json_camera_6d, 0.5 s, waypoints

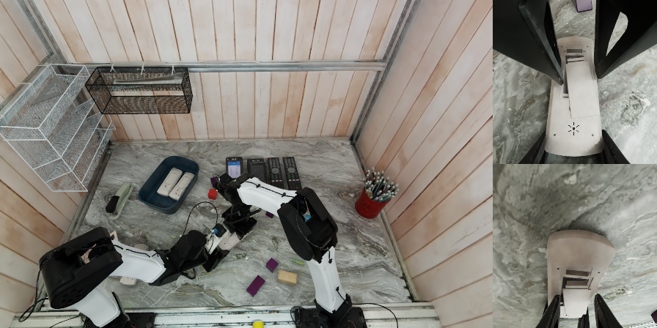R -33 240 915, -11 74 66, 76 49 -42, 34. L -84 284 907, 59 1 80, 66 57 -49, 49. Camera 891, -1 -64 -77
{"right": {"position": [-0.033, 0.240, 0.915], "rotation": [0.634, -0.455, 0.625, 0.765, 0.489, -0.420], "gripper": 0.034}, "left": {"position": [-0.084, 0.284, 0.907], "rotation": [0.464, -0.821, -0.333, 0.657, 0.571, -0.492], "gripper": 0.049}}

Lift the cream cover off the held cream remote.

{"right": {"position": [-0.032, 0.244, 0.917], "rotation": [0.635, -0.450, 0.628, 0.765, 0.481, -0.429], "gripper": 0.022}, "left": {"position": [-0.085, 0.285, 0.907], "rotation": [0.465, -0.820, -0.333, 0.657, 0.572, -0.492], "gripper": 0.042}}
